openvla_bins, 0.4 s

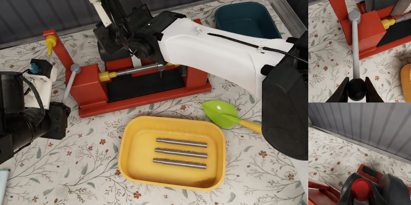R -118 -187 615, -49 -33 81, 78 -58 24, 24. L -213 19 552, 13 -20 97, 99 11 -11, 28. Camera 625, -8 -47 -88

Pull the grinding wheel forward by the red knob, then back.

129 132 126 128 128 128 48 128 128 128 128 128 128 58
